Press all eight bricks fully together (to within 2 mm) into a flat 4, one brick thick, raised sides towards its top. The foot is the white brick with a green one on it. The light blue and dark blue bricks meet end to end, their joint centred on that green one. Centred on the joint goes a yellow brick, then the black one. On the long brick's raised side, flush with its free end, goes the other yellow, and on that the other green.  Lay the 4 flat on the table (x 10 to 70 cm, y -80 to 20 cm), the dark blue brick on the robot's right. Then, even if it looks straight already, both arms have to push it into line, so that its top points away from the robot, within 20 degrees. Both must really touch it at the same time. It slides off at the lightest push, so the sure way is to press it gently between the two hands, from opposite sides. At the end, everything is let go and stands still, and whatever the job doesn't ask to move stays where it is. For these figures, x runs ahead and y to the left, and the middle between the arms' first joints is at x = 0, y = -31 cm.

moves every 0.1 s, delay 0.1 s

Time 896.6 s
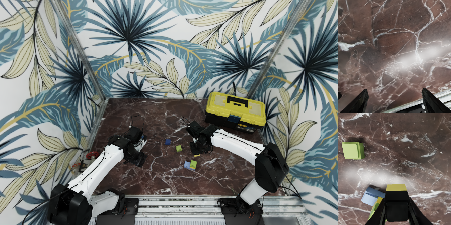C551 R538705348497599515598500520031 L459699332506599514590500457078

R471492521501509500490
R462492528501510500490
R470494522501508501490
R472495520501508501490
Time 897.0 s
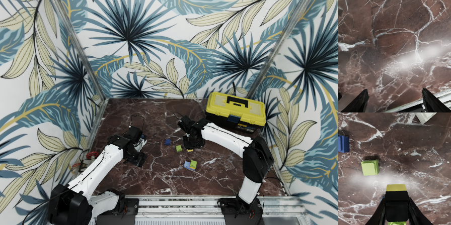C551 R529703355497599515599501513031 L458699332507599514590500456078

R471495520500509500490
R462495526500510500490
R470498520501507500490
R474499517500508499490
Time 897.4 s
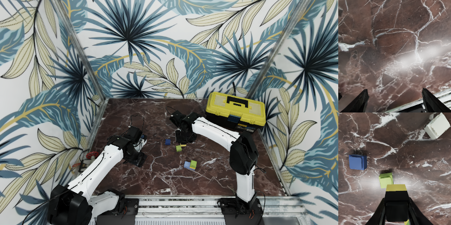C551 R519702362498599515600502505031 L458699332507599514590500456078

R473499518499509499490
R466498523500510499490
R467502521500507499490
R475504514499504498490
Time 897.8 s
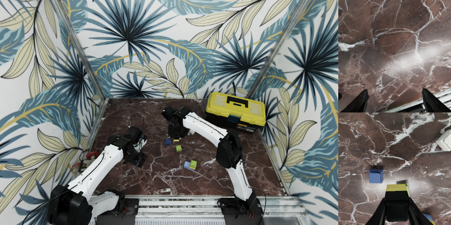C551 R511701368498599515600502498031 L458699332507599514590500456078

R483504509499503498490
R491508503499502498490
R496513499
R497512498
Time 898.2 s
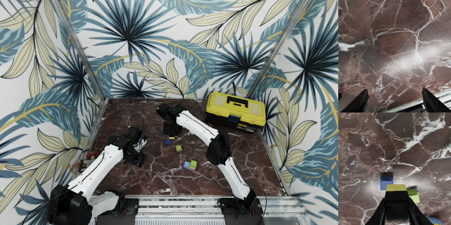C551 R506702372499599514600502496031 L458699332507599514590500456078

R495515498
R493513500
R492512500
R491510501
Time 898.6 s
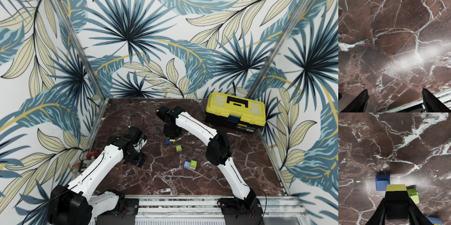C551 R507707370502599511600498496031 L458699332507599514590500456078

R490508502503500501490
R490504503503500502490
R490504503504500502490
R491505502503501501490
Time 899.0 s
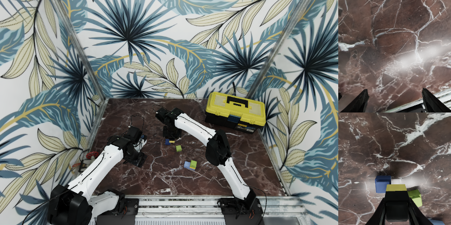C551 R506709369502599511600499496031 L458699332507599514590500456078

R493504502503501501490
R492499503503501502490
R493500504503501502490
R494499504503501501490
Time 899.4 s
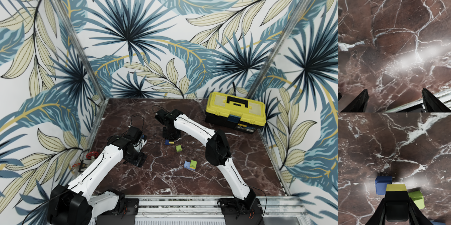C551 R505710369502599511600499496031 L458699332507599514590500456078

R494499503503500501490
R495499503
R495499502
R497499502
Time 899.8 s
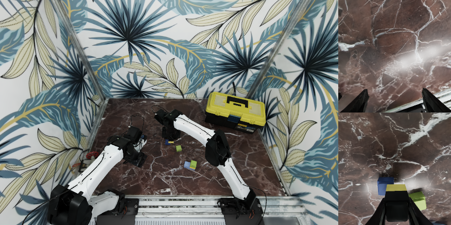C551 R504710369501599513600499496031 L458699332507599514590500456078

R499499502
R499499502
R499499502
hold
hold
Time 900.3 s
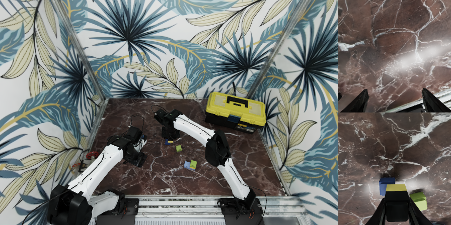C551 R504709370501599515600500496031 L458699332507599514590500456078

R501503499
R501503499
R501503499
R501503499
R500505499
R500507498
R500506498
R500505498
